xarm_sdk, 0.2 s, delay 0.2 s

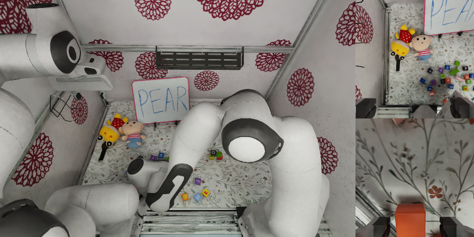R 96 156 21, -15 -21 -97, 81 -59 0, 51. L 331 374 466, 0 0 -100, 1 -100 0, 78. Camera -125 62 888, 64 -1 -77, 0 -100 0
right.set_servo_cartesian([96.0, 156.0, 20.7, 179.9, 15.0, 53.9])
right.set_gripper_position(560)
left.set_servo_cartesian([330.5, 373.7, 466.2, 179.9, 0.2, 0.8])
left.set_gripper_position(849)

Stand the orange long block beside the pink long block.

right.set_servo_cartesian([95.3, 160.7, 17.0, 179.9, 15.2, 53.9])
right.set_gripper_position(578)
left.set_servo_cartesian([330.4, 373.7, 466.1, 180.0, 0.2, 0.8])
left.set_gripper_position(850)
